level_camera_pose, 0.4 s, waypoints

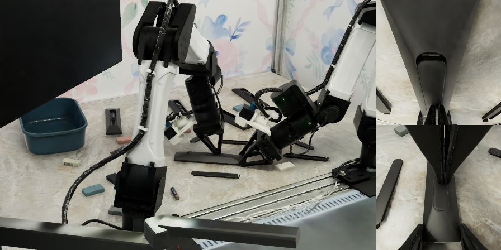R 150 625 1228, -78 62 10, 12 0 99, 44. L 79 608 1240, 28 96 -3, 10 0 99, 0. Camera 639, 1 40 92, 100 -1 0
R537656557422562510512500599044 L520652560528596497510500599000

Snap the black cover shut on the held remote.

R537656557422562509512500599033 L519645560528596501510496599000
